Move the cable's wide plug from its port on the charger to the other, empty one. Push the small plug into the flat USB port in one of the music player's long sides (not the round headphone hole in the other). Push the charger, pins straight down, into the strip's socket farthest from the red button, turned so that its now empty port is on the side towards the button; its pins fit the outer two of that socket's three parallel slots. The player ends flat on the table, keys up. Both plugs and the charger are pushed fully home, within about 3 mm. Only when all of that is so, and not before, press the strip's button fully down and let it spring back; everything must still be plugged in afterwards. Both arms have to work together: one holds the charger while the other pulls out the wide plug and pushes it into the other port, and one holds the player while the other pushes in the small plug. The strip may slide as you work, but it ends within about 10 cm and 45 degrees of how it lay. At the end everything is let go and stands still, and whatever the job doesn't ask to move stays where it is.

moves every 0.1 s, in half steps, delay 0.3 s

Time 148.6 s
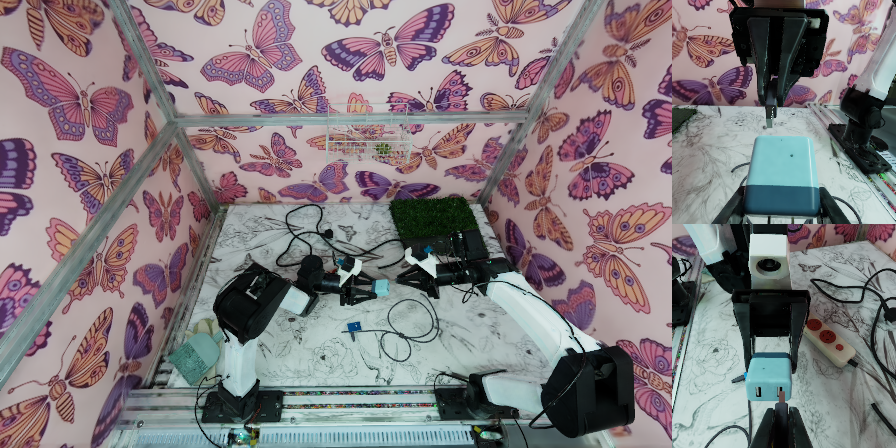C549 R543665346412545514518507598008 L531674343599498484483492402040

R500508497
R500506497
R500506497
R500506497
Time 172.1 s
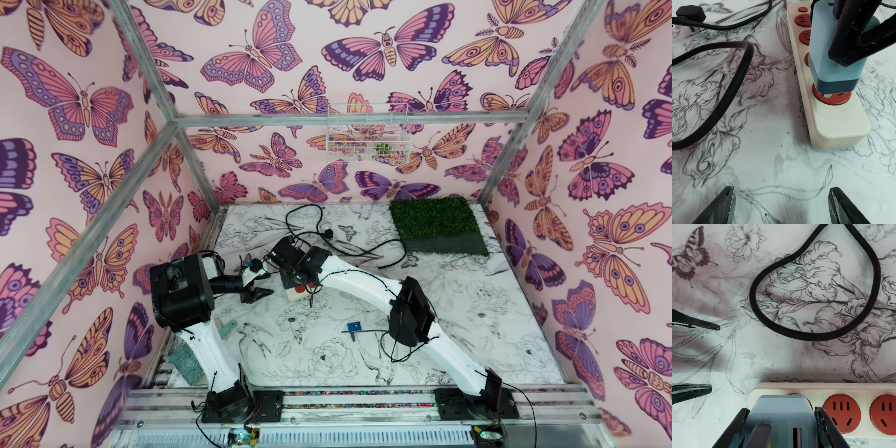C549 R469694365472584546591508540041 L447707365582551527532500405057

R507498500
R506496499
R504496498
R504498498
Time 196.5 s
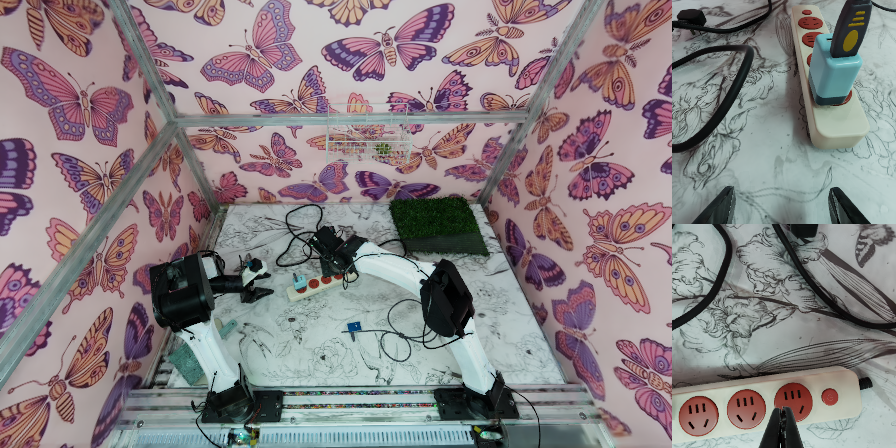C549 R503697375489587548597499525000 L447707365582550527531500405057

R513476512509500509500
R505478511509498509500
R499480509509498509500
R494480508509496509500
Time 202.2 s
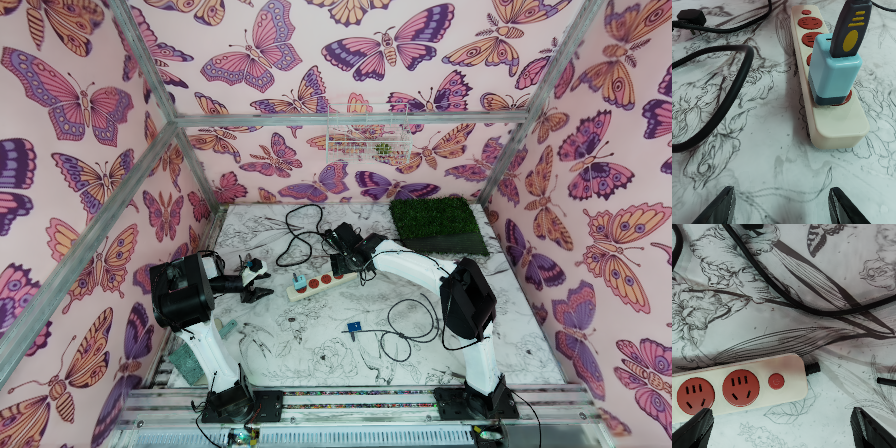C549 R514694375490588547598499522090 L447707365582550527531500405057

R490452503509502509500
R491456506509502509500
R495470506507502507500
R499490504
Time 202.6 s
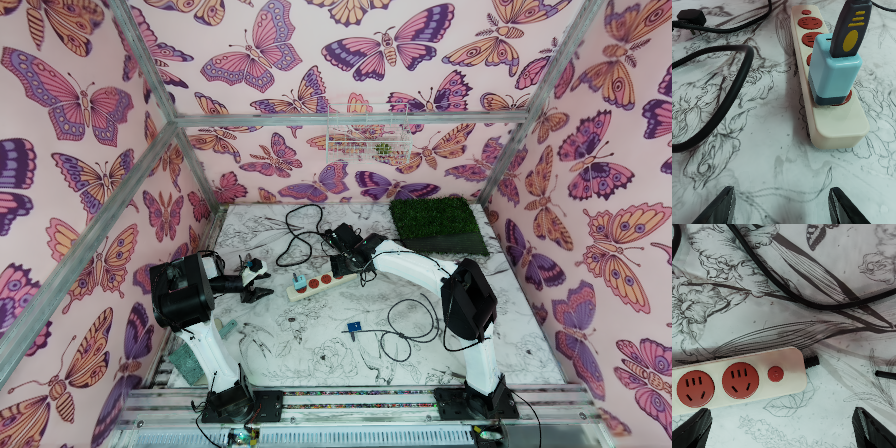C549 R515693374491588547598499522091 L447707365582550527531500405057

R500506503
R500510503
R500510503
R500510503
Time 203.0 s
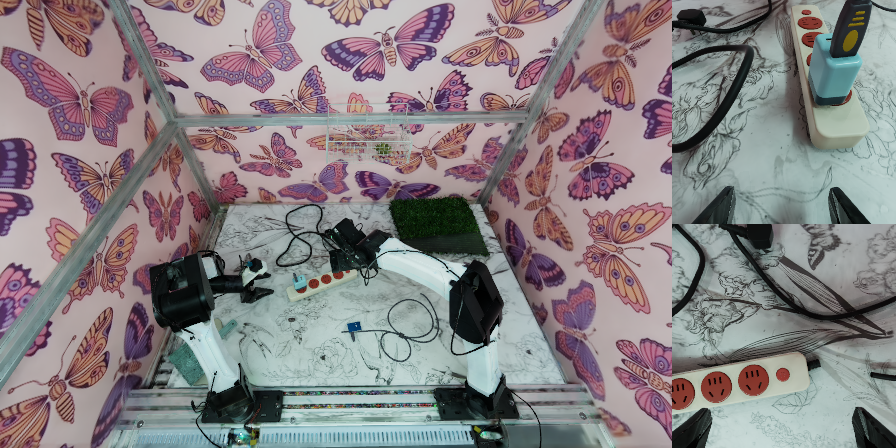C549 R513687374487586550598502521091 L447707365582550527531500405057

R502510501
R503510500
R503512500
R503510500
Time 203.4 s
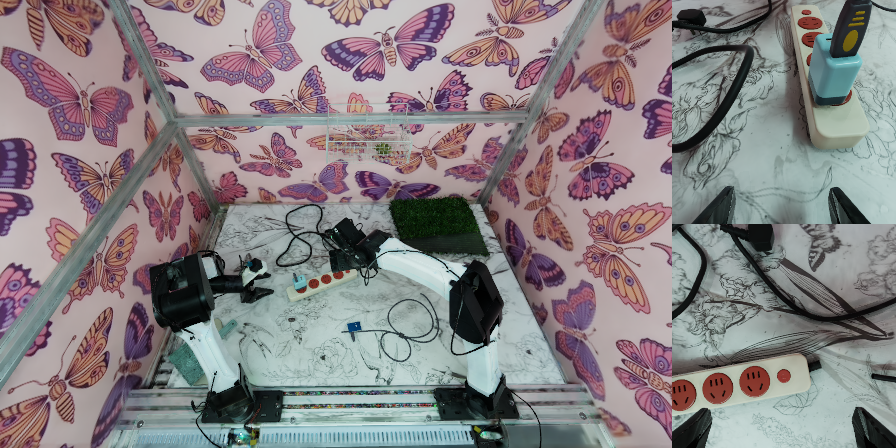C549 R513687375487585550598503521091 L447707365582550527531500405057

R503508500
R503508500
R503506500
R500504500
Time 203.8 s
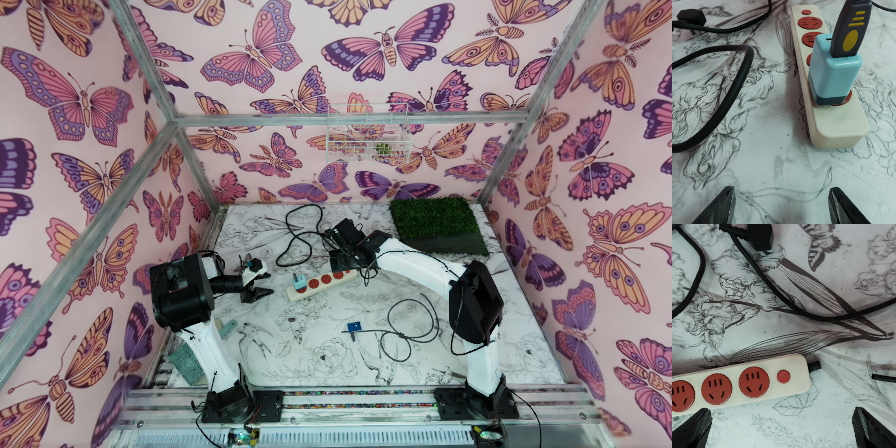C549 R513687375487585551598502521091 L447707365582550527531500405057

hold
hold
hold
hold
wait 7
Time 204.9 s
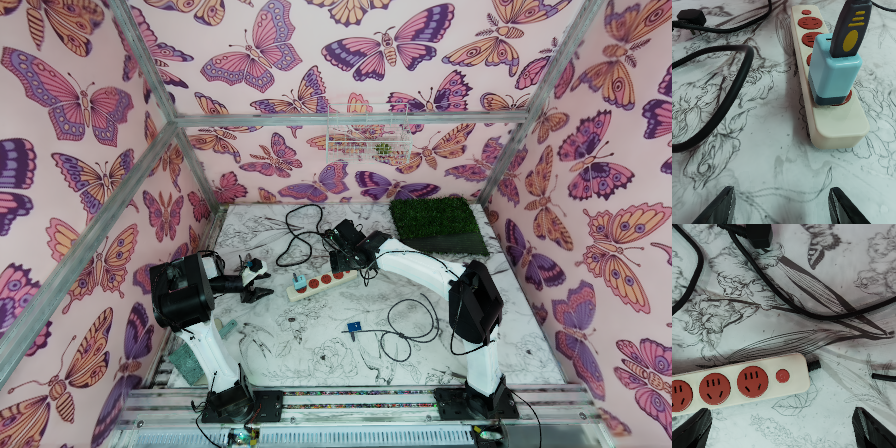C549 R513688374488586550598502521091 L447707365582550527531500405057

hold
hold
hold
hold
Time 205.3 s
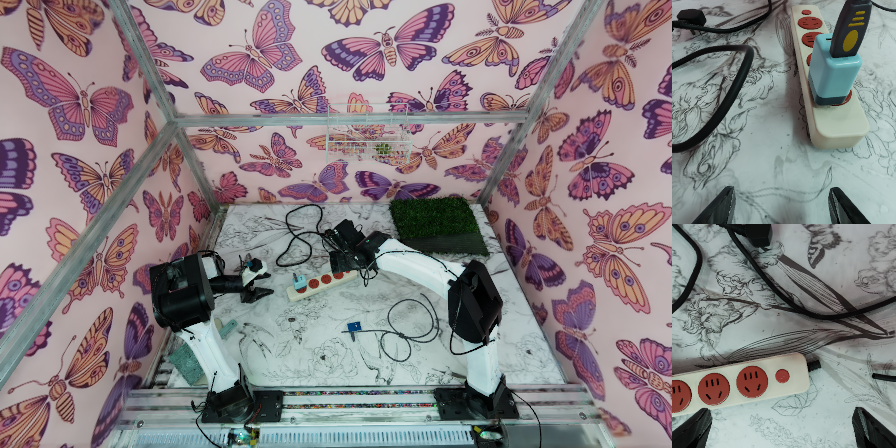C549 R513688374488586550598502521091 L447707365582550527531500405057

done
